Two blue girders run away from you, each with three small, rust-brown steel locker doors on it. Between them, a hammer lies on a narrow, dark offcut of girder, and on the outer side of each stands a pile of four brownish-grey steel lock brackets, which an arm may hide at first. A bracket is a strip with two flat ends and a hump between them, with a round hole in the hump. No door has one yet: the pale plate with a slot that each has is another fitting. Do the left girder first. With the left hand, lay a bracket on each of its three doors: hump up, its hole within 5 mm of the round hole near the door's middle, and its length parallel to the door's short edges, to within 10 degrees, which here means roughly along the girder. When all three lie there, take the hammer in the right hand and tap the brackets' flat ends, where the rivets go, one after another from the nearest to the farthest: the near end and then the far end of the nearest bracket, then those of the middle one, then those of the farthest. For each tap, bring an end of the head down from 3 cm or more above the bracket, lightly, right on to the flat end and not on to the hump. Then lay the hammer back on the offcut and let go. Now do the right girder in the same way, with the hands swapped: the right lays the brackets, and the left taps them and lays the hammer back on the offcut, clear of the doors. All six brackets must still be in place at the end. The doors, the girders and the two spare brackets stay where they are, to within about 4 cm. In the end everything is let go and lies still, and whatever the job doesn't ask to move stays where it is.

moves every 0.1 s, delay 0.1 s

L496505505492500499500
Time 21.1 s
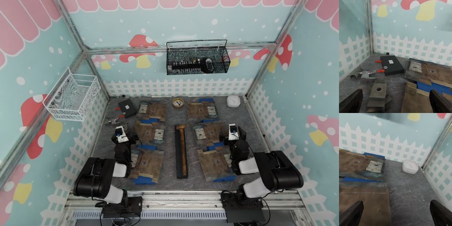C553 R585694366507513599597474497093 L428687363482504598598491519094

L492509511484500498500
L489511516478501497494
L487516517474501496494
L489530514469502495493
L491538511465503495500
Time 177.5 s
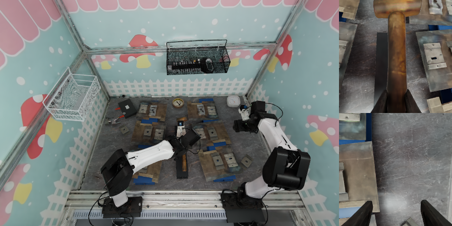C553 R600693365497592540600501506067 L512693348510576564599488499023

L501504500
L501504500
L501504500
L501504500
L501504500
L501504500
L500504500
L500504500
L500502500
hold
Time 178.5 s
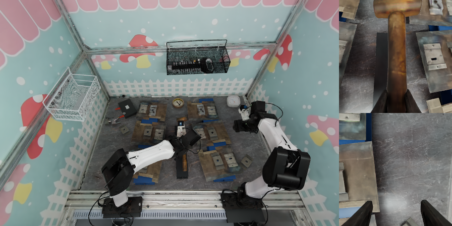C553 R600693365497592540600501506067 L513694348510577564599488499023

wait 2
L510492496502502493490
L519484492503503485490
L530483487503504478490
L536484481501506474490
L540484477500508471490
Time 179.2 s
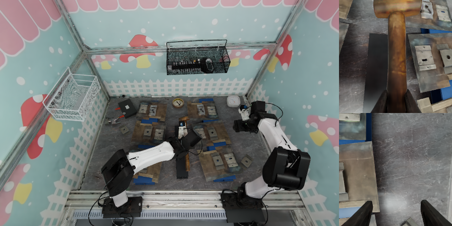C553 R600693365497592540600501506067 L518692347518573565598478498023

L543483476499509470490
L543482474498510469490
L545480472497511468490
L544477469497511467490
L544474468497512467490
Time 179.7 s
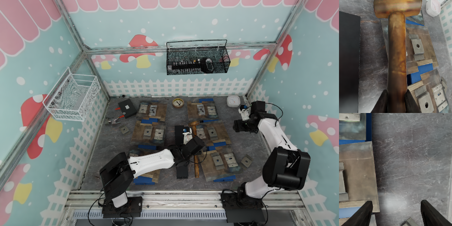C553 R600693365497592540600501506067 L531693338542567561588452492023

L542470465496513467490
L540465464496514466490
L537461462496515466490
L535459460496516466490
L533457457496517466490
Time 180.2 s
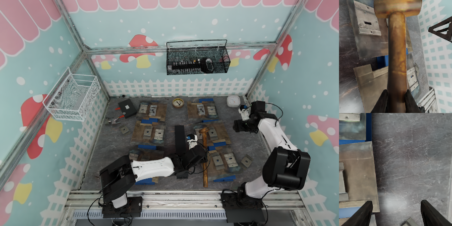C553 R600693365497592540600501506067 L543693327565556551570430488023

L530457454495518466490
L527456451495520466490
L524455448494521467490
L520454446494522467490
L517453444494523467490
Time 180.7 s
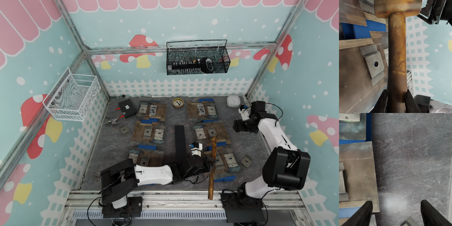C553 R600693365497592540600501506067 L551690312584541536548413487023

L512455443494523468490
L508457445494523470490
L505460454496520474490
L502470461496517481490
L499480468497515486490
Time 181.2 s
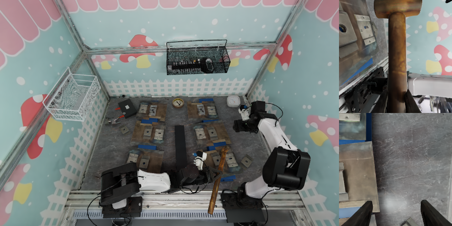C553 R600693365497592540600501506067 L555685297596523517524404490023

L497489471497514490490
L496493473497513492490
L497493475498512493490
L498492476499512493490
L498492477499512493490
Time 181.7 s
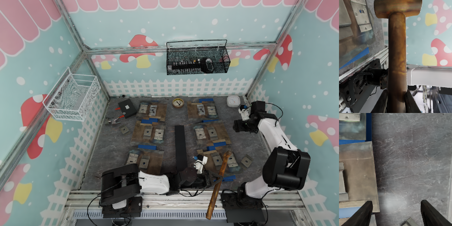C553 R600693365497592540600501506067 L554686291597521510521402494023

L497492478499511493490
L497493478499511493490
L497492479499511493490
L498490481500510493490
L498488483501509493490
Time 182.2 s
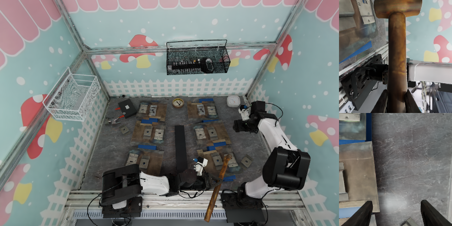C553 R600693365497592540600501506067 L554689289597522507522403497023

L499486484501509492490
L498486485501509492490
L498487485501509492490
L499487487501508493490
L500486490502506494490
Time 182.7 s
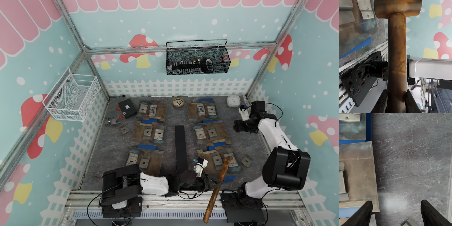C553 R600693365497592540600501506067 L553689287598521503521402497023

L501487493502504494490
L501490496502502496490
L500494499
L500497501
hold
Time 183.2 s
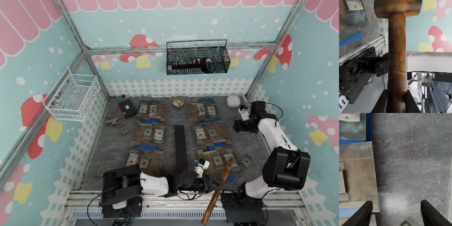C553 R600693365497592540600501506067 L554686284599516498515401495023

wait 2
L498502503500499501490
L498505504499499502490
L497507505499499503490
L496510504498500504490
L496511505498500505490
L496511505498500505490
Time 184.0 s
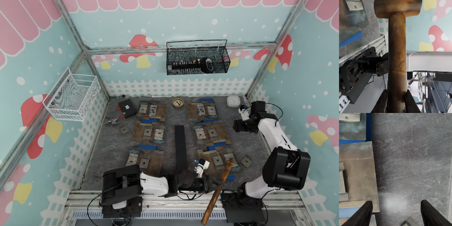C553 R600693365497592540600501506067 L553686284599516498516401494023

L497509504498499504490
L497508503498499504490
L497507502499499503490
L497507503499499503490
L498506503499499503490
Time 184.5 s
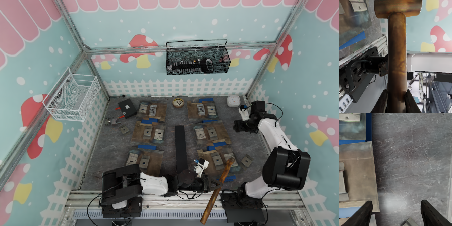C553 R600693365497592540600501506067 L553687285598518498518402495023

L499503502
L499501502
hold
L500496501
L500496501
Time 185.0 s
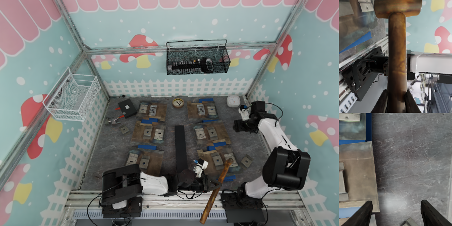C553 R600693365497592540600501506067 L552689285598521498521402496023

L500497500
L501497501
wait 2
L499507500498500503490
L498516499496500507490
L496524499495500511490
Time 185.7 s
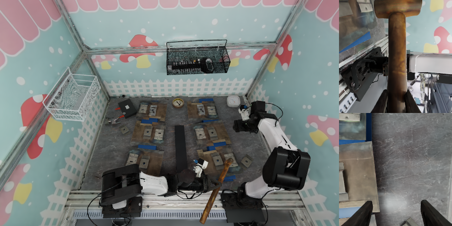C553 R600693365497592540600501506067 L552689285598521498521402496023

L494530498494500513490
L492533498493499514490
L491534497493499515490
L489536497492499515490
L488538496492499516490
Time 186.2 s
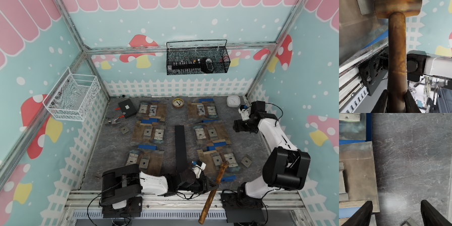C553 R600693365497592540600501506067 L550697285594533498533406501023

L495519498496500507490
L500506499499500501490
L503492500502501496490
L507479501504501490490
L509466506507501484490
L510455511510501479490
L505463525509501484490
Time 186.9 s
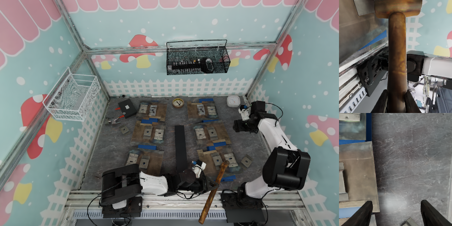C553 R600693365497592540600501506067 L551694286596529499529404500023

L501475534508502489490
L499487536506502495490
L502490523505503496490
L503493514504505498490
L502499509503506499490
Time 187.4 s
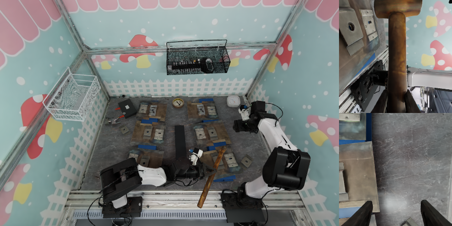C553 R600693365497592540600501506067 L549688301598520504520402496023

L501503509502506501490
L501505511502505501490
L502506509501504502490
L503507506501504502490
L504509504501504503490
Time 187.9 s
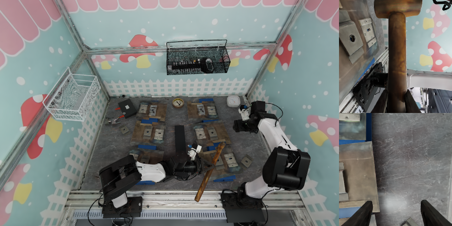C553 R600693365497592540600501506067 L547686306598518503519402494023

L504510505501504503490
L504510506500504503490
L503510506500503503490
L504511503500503503490
L505510499500504502490
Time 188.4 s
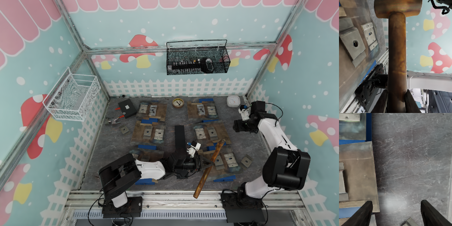C553 R600693365497592540600501506067 L547686309598519502519402494023

L506510498500504502490
L506509498500504502490
L506508499501503502490
L506508499501503502490
L505508499
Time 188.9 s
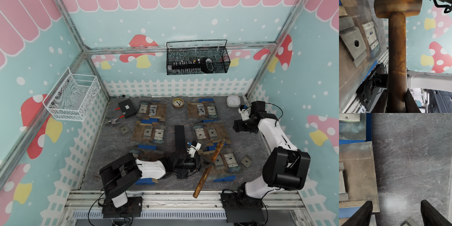C553 R600693365497592540600501506067 L547687309598520501520402493023

L502506499
L501503499
hold
hold
hold
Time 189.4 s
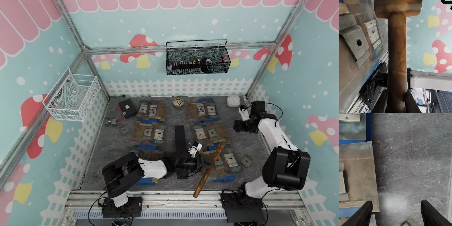C553 R600693365497592540600501506067 L548689308598522499522403493023

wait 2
L498508499497499503490
L497516498494499506490
L495524498492499509490
L494530497490498512490
L492533496488498513490
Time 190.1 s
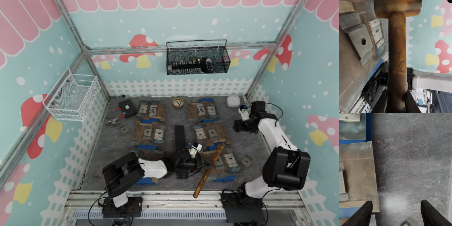C553 R600693365497592540600501506067 L547692308597525498525403495023

L490534495488498514490
L489534494488498514490
L487534493487498514490
L493517496493498507490
L497504499497499501490
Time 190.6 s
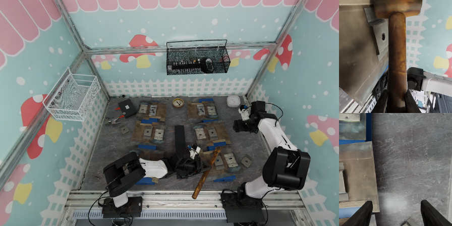C553 R600693365497592540600501506067 L546698307594534497534406501023

L500492501501499496490
L504480503505499491490
L508467508509498486490
L512457513513497482490
L517465526512493485490
L520475536510490489490
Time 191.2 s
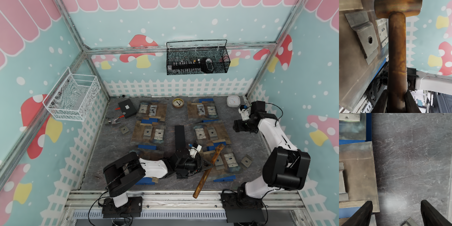C553 R600693365497592540600501506067 L548692309597526498526403496023

L518487540507488494490
L510495530504490497490
L506500524502490499490
L506501520502492499490
L507501520501492499490
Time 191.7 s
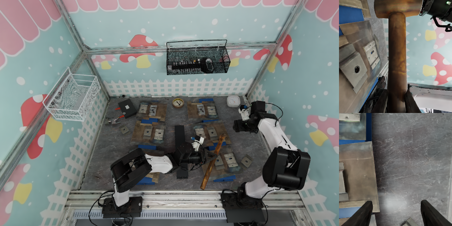C553 R600693365497592540600501506067 L554689319598520509521403492023

L506500520501492499490
L504499518501493500490
L503499516501493500490
L503500514500494500490
L502503513500494500490
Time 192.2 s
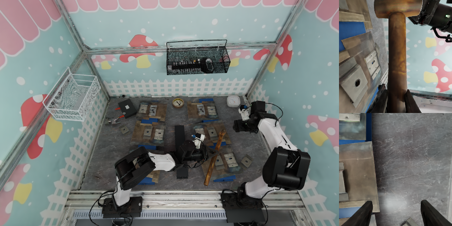C553 R600693365497592540600501506067 L557689325597520515521403492023

L502505513500494501490
L501504512500495501490
L501501509500496500490
L500499507500496500490
L499499505500497500490
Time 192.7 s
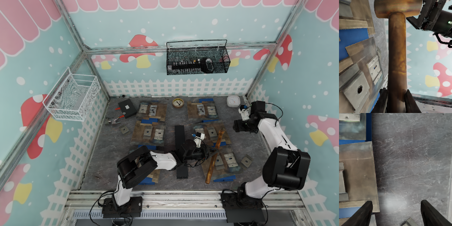C553 R600693365497592540600501506067 L557691327596521517522403493023

L499499504500497500490
L500499504
L500499504
L500499503
hold
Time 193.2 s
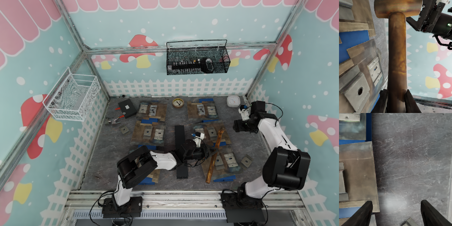C553 R600693365497592540600501506067 L557691328596521519523403493023

hold
hold
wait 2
L499508498497500503490
L497516497494500506490
L495524496491500509490
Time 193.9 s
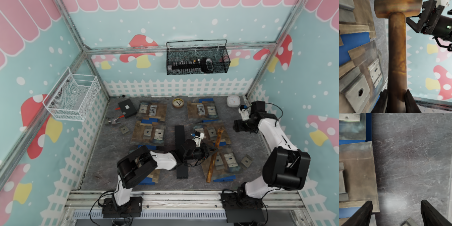C553 R600693365497592540600501506067 L557691329595522520524403493023

L494529495490500510490
L493532494489499511490
L492533494489499511490
L490535493489499512490
L489537492489500513490
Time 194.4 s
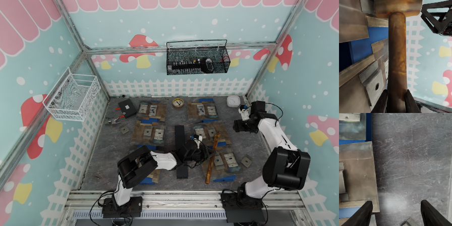C553 R600693365497592540600501506067 L555699327593533518533406503023

L494519495495500506490
L498506497499501501490
L501493499503501496490
L504480501508501492490
L505467507512501487490
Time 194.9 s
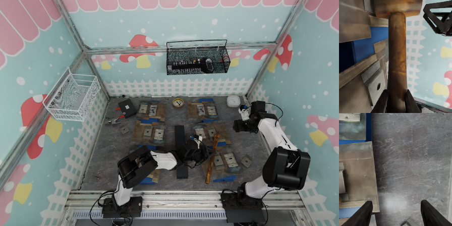C553 R600693365497592540600501506067 L556699328592533518533406503023

L506456513515501484490
L502464526514501488490
L499475536511502492490
L496486539508502496490
L496496525505503499490
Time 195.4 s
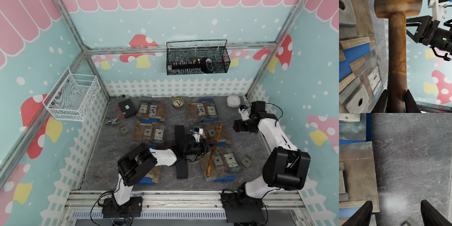C553 R600693365497592540600501506067 L557689337595520523522403494023

L496502514503504501490
L498505507501505502490
L499506507500506502490
L498506507500505502490
L496506509500504502490
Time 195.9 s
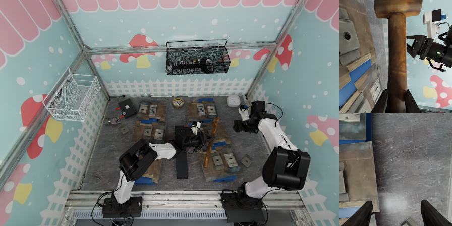C553 R600693365497592540600501506067 L555688346595519523521403492023

L496505506501503503490
L498505504501504502490
L499504502501504502490
L499504503501504502490
L498505503500503502490
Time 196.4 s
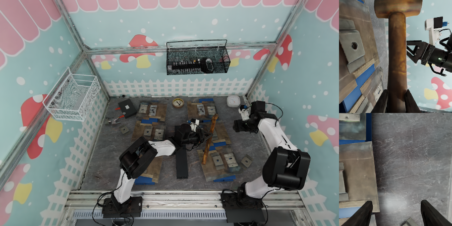C553 R600693365497592540600501506067 L553689351595520523523403493023

L498504501500503502490
L499504498501503501490
L500503496501504501490
L501503496501504501490
L501503496501503501490
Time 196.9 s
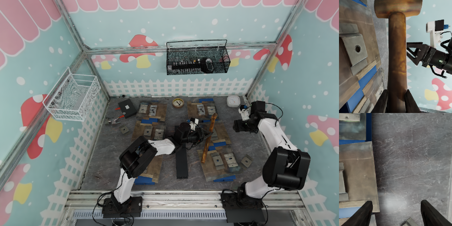C553 R600693365497592540600501506067 L553690352595521523523403493023

L501503496501503501490
L500502497
L500502498
hold
hold
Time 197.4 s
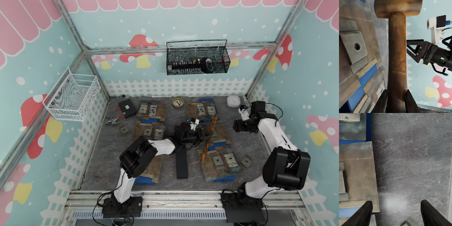C553 R600693365497592540600501506067 L553690351595522521524403492023

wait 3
L499507499497500502490
L498515498493499505490
L496523496490499507490
L495528495488499509490
L493530494487499510490
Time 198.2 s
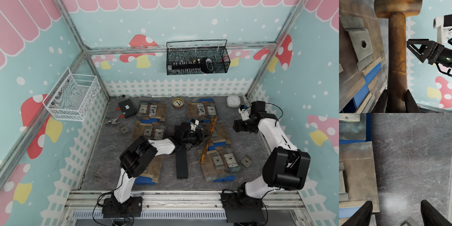C553 R600693365497592540600501506067 L552693351595526519528404495023

L492532493486498510490
L492531492485498510490
L491532491485498509490
L496515496492498504490
L499503499498499500490
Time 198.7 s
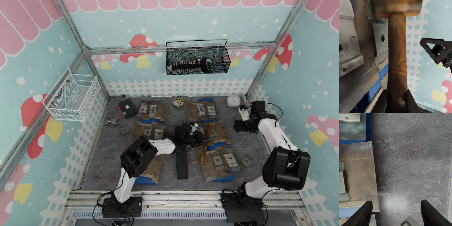C553 R600693365497592540600501506067 L551699349592535517535406503023

L502491501503499496490
L504479504508500492490
L506466510512499488490
L507456516516498485490
L503462529512494488490
L499470541508491491490
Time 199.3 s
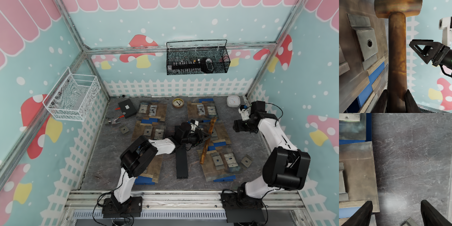C553 R600693365497592540600501506067 L553693352594526520528404496023

L496482546503489494490
L495492536500490497490
L494499529497490499490
L495501522496492499490
L496501520495493499490
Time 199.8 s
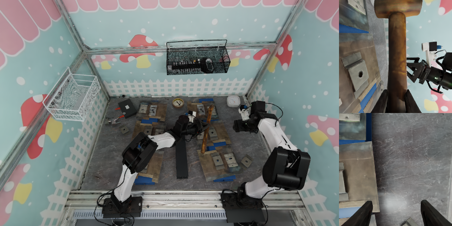C553 R600693365497592540600501506067 L552687366593520530523403493023

L495502520495493500490
L495502519495493500490
L495502516496493500490
L496502513496494500490
L497502512496494500490
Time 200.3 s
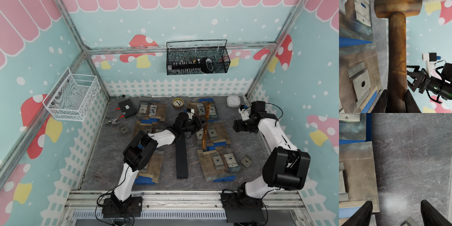C553 R600693365497592540600501506067 L550688372592521534523403497023

L497501512496495500490
L496501513496494500490
L497500510497495499490
L497500507498496499490
L498501505498497499490
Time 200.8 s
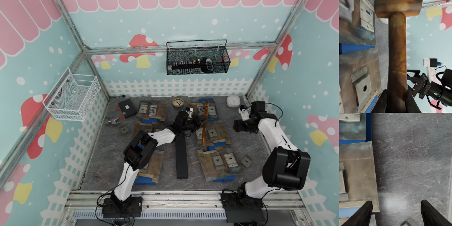C553 R600693365497592540600501506067 L550688375590522537524403500023

L499500503498497499490
L499499503498497499490
L499498503499497499490
L499498503
L500498502
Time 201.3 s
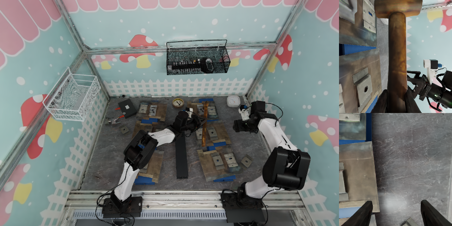C553 R600693365497592540600501506067 L549689376590522538524403501023

hold
hold
L501498500
L501498499
L501498499
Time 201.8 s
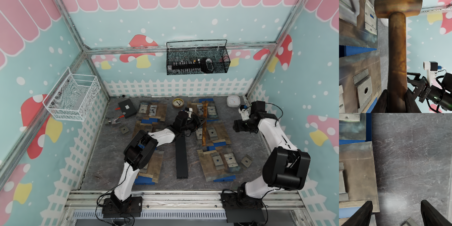C553 R600693365497592540600501506067 L549689377589523539523403503023

L501498499
L500506498497500502490
L499515496493500504490
L497523495490500506490
L496529493487500508490
L495533492486500509490
L494536491485500509490
L494537491485500509490
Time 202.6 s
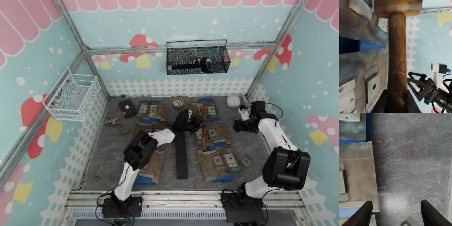C553 R600693365497592540600501506067 L548694375587531537529405511023

L493539490485500509490
L497518495494500504490
L500503498500501500490
L503490501505501497490
L505477504511501494490
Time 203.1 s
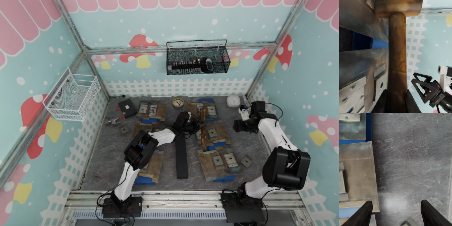C553 R600693365497592540600501506067 L547698375586535536531406516023

L506465511516501491490
L507455516519502489490
L506464529515501492490
L503476538511501496490
L499492540506501499490
